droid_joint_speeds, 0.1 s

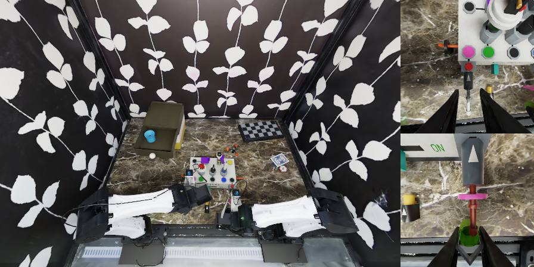R joints 88 82 40 -47 23 88, 77 -99 43, 38 0 -93, -3 -100 -1, 33. L joints -70 72 44 -46 -27 -66, 154 99 103, 50 -7 -86, -3 -100 7, 39. Camera -118 68 886, 63 -1 -77, 0 -100 1

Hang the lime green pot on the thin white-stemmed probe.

[0.09, 0.03, 0.03, -0.03, 0.00, 0.09, 0.75, 0.00, 0.00, 0.00, 0.00, 0.00, 0.00, 0.58]
